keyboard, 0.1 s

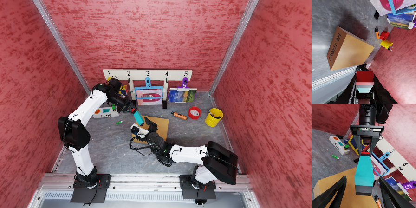R -79 659 391, -48 10 87, 63 -65 42, 69. L -136 655 484, 69 72 -1, 66 -63 40, 33. Camera 881, 0 77 63, 100 0 0

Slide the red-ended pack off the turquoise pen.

R> a2 f1 w4 L> x33
